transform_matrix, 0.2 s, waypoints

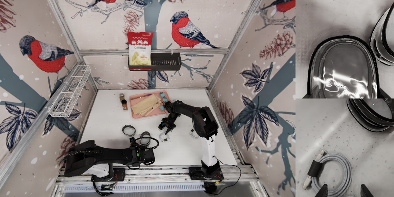R 271 -67 38, -40 41 -82, 75 66 -3, 40. L 113 129 29, 42 5 -91, 29 -95 8, 72. Camera -122 56 887, 65 0 -76, -1 -100 -1
right matrix: -0.525 0.750 -0.403 0.271 0.626 0.661 0.414 -0.067 0.577 -0.034 -0.816 0.038; gripper: 0.040
left matrix: 0.862 0.287 0.417 0.113 0.292 -0.955 0.054 0.129 0.414 0.075 -0.907 0.029; gripper: 0.072

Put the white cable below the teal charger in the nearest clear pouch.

right matrix: -0.520 0.766 -0.377 0.271 0.632 0.642 0.433 -0.059 0.574 -0.013 -0.819 0.028; gripper: 0.034
left gripper: 0.067
